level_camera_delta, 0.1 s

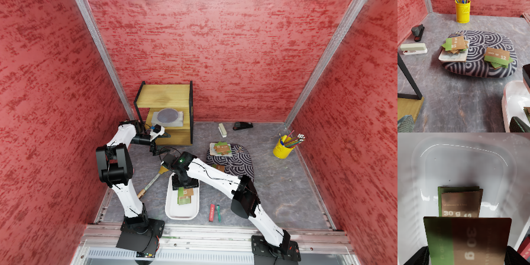R -70 776 311, -4 100 1, 99 4 14, 66. L -166 678 508, 93 36 9, 9 1 -100, 87. Camera 883, 0 76 65, 100 1 0

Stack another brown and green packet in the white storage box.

R489524489497507499490 L500500500500500500501
